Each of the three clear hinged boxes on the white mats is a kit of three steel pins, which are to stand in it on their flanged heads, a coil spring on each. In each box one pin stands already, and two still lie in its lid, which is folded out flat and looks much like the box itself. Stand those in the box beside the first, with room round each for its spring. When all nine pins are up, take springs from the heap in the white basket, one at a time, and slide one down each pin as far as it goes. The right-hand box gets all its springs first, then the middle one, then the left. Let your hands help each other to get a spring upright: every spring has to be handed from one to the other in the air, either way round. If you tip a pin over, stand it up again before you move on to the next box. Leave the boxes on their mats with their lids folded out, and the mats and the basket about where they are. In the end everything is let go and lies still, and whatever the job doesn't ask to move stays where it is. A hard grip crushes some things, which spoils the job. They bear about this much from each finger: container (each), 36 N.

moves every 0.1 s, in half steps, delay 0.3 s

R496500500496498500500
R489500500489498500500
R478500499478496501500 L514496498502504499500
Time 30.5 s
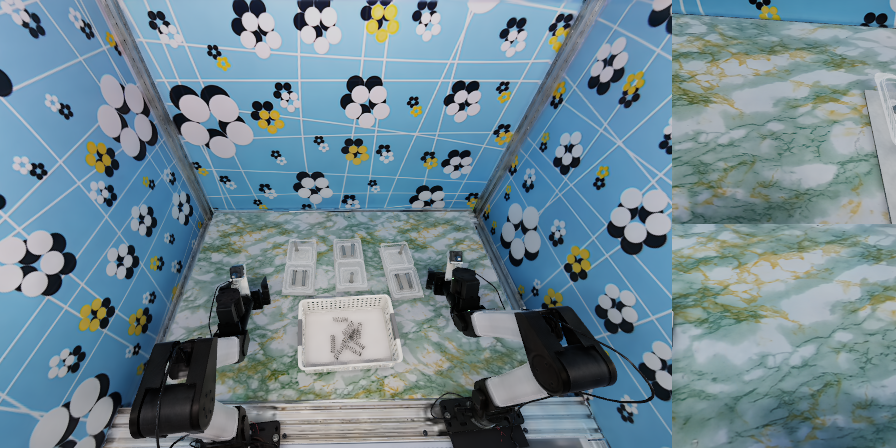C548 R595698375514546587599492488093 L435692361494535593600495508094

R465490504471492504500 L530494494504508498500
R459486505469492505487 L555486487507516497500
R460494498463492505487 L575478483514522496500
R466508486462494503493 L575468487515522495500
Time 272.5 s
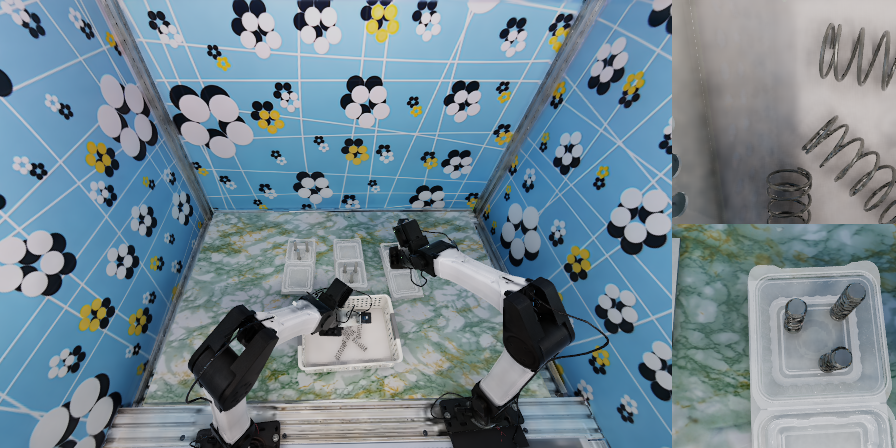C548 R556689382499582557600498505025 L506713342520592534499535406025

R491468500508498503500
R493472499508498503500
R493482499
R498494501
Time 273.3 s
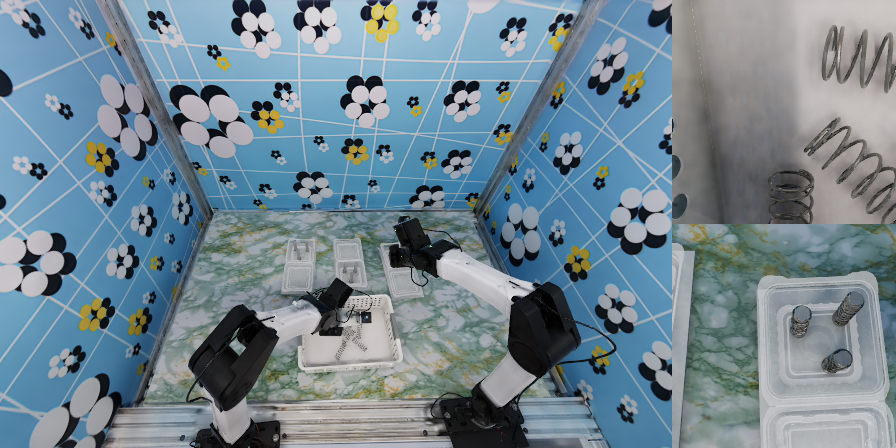C548 R555685381498581559600499505025 L506713342520592534499535406025

L500500500500500500475
L500498500502500499486
L500498500500500500486
L500498500500500500486
L501492502501500497490
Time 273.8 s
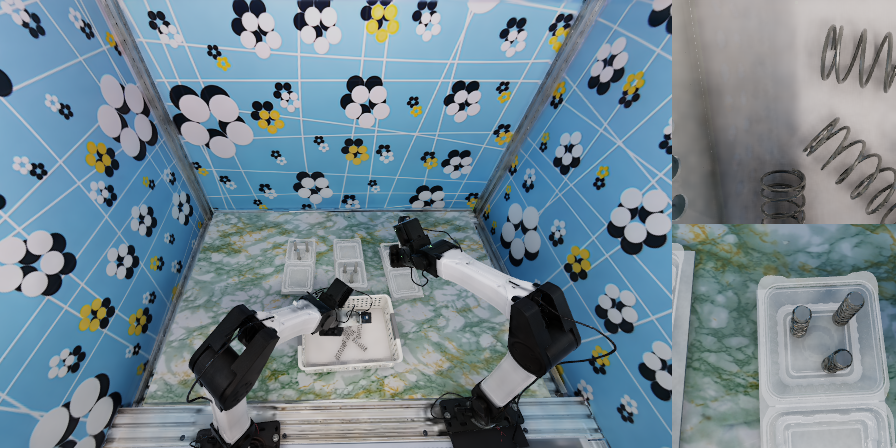C548 R555685381498580559600499505025 L506713342520592534499535406015

L501486502503500497490
R495502498500494500500 L504468505508500492490
R491500495503490501500 L509448507513500490490
R482496488505478502500 L512420512520500485490
R473494479508466503500 L513398514524500481490
R473494479505468502500 L507416510519500483490
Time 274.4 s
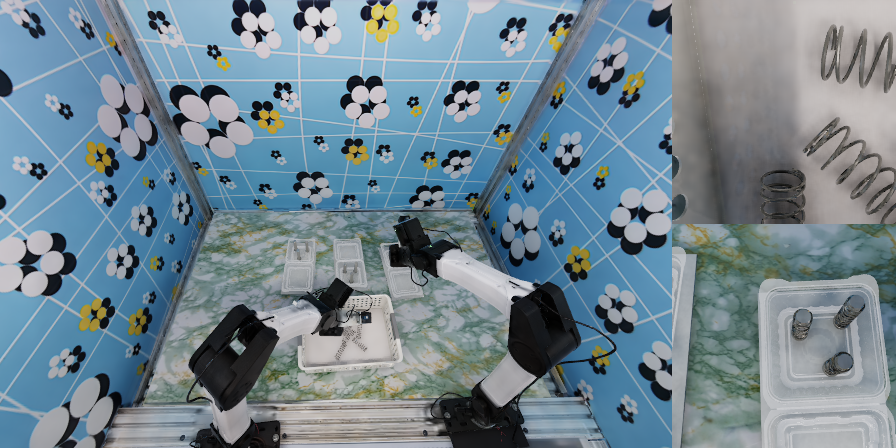C548 R555684381497580560600499506025 L506713342521592534499535406015

R467492479506464504500 L505418507519500483490
R463492479509462505500 L504418505519500483490
R466498476506462504500 L506418504519502483490
R460492474509456505500 L506416508518502475490
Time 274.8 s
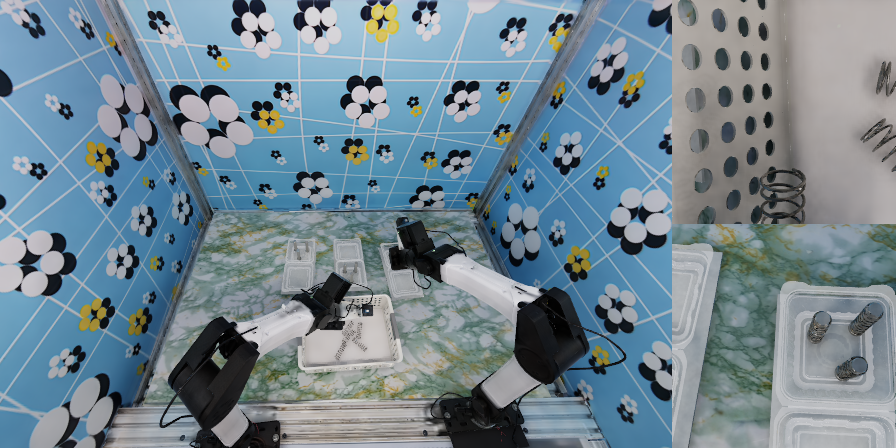C548 R552682380489577563598500518025 L508699344528585544503545411015

R454488474513450505500 L506422513517504469490
R452488469513444505506 L505438522512506458490
R449486468514440507506 L504448529512508451490
R448484470516440506507 L510456533509510446490
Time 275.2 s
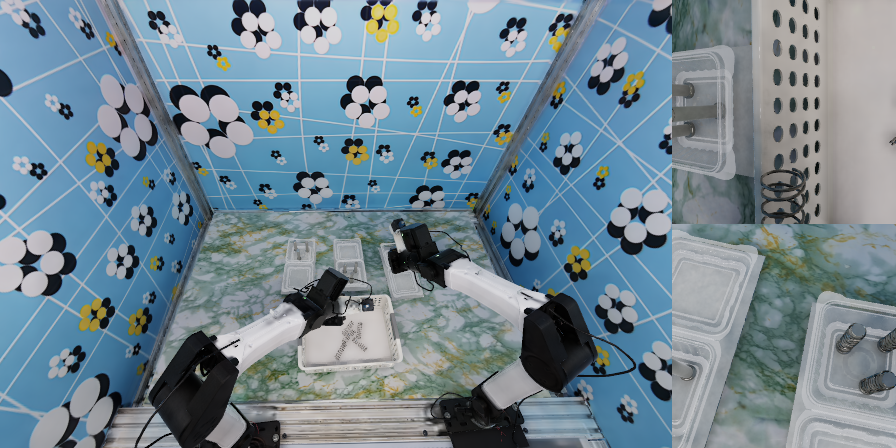C548 R548681377477574563594500535025 L509689345536579550507551414015

R450486469517440508500 L518454531510514441490
R451486467516440506500 L524448531511516439490
R451486467516438506500 L526450530512516436490
R450484465517438508500 L525456528510518437490
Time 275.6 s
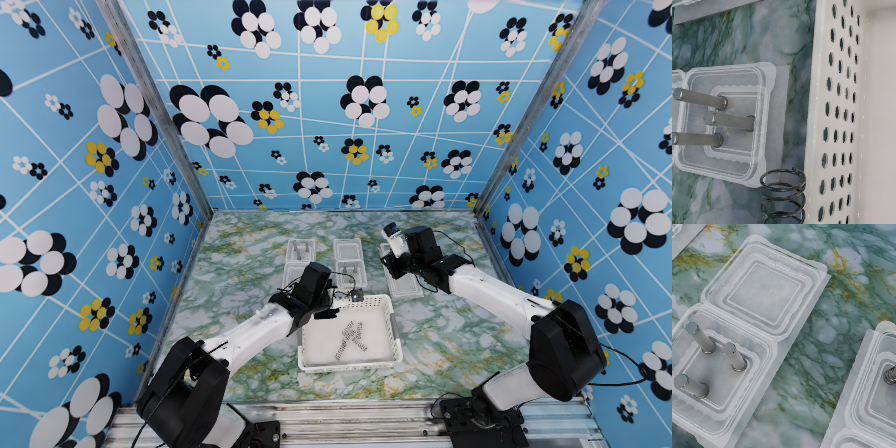C548 R541679374459569560582498558034 L506686350552569550517549415015

R451484462515438509500 L523458527509518440490
R452488460515438509500 L521452528511518439490
R452490460514438507500 L520446526512518438490
R453490462514440507500 L517446523513518440490
